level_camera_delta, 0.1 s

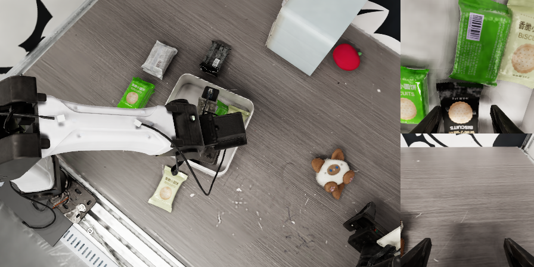R 391 710 -10, 58 49 65, 76 -2 -66, 85. L -4 736 162, 8 98 18, 95 -1 -33, 57. Camera 763, 0 97 24, 100 0 0

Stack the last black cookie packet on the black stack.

R500500500 L496511501500497502501
